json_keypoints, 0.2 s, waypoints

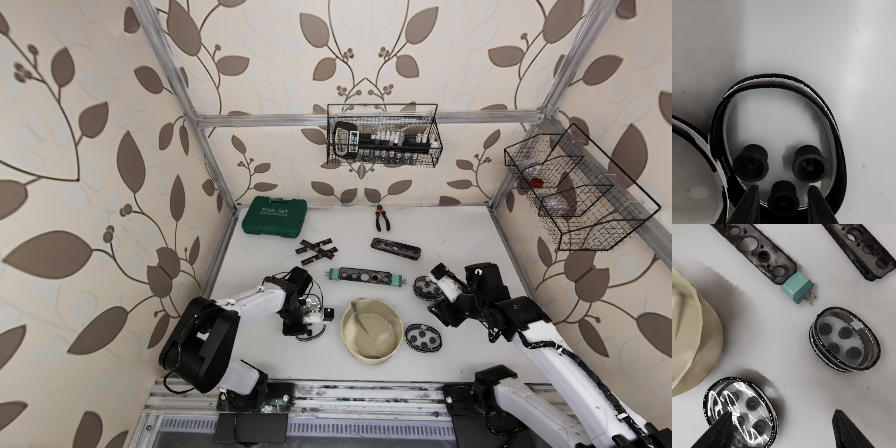R 211 -205 149, 48 36 -80, 60 -80 -1, 61. L 192 197 22, 1 -10 -99, -100 -5 -1, 29. Camera -145 48 887, 66 4 -75, 1 -100 -4
{"right": {"points": [153.8, -248.4, 245.2, 186.9, -172.5, 149.5, 235.1, -237.0, 148.9]}, "left": {"points": [190.6, 209.5, 141.4, 167.4, 195.6, 21.9, 216.7, 198.2, 22.3]}}

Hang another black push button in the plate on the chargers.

{"right": {"points": [153.9, -248.4, 245.3, 187.0, -172.8, 149.5, 234.8, -236.7, 148.9]}, "left": {"points": [190.3, 209.5, 138.7, 164.8, 196.0, 19.7, 213.7, 198.5, 19.0]}}
